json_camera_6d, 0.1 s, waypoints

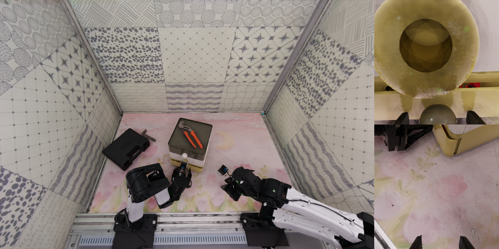R 183 291 725, -44 22 87, 66 -57 48, 36. L -13 264 886, 26 -44 86, 95 26 -15, 55. Camera 878, 0 -64 -77
{"right": {"position": [0.183, 0.291, 0.725], "rotation": [-0.608, -0.788, -0.103, 0.663, -0.574, 0.481], "gripper": 0.036}, "left": {"position": [-0.013, 0.264, 0.886], "rotation": [0.155, -0.861, -0.484, 0.954, 0.258, -0.153], "gripper": 0.055}}

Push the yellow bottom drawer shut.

{"right": {"position": [0.182, 0.291, 0.725], "rotation": [-0.609, -0.786, -0.107, 0.660, -0.577, 0.481], "gripper": 0.037}, "left": {"position": [-0.004, 0.250, 0.878], "rotation": [0.101, -0.842, -0.529, 0.949, 0.240, -0.202], "gripper": 0.056}}
